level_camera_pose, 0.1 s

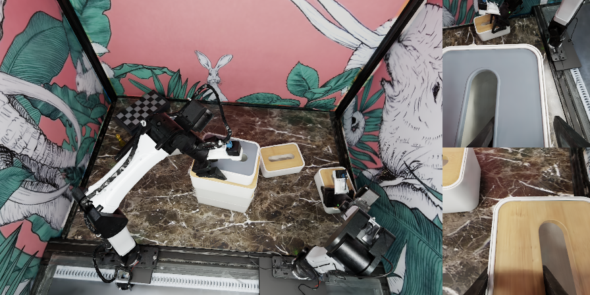R 463 934 365, -6 66 75, 100 0 8, 47. L 27 652 317, 68 72 -14, -21 1 -98, 60. Camera 988, 2 86 51, 100 -3 0
R616733341494566575600500508047 L507663329568572486479501402060

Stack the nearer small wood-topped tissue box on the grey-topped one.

R612719342492565576599500510001 L503656330572568484478501402060
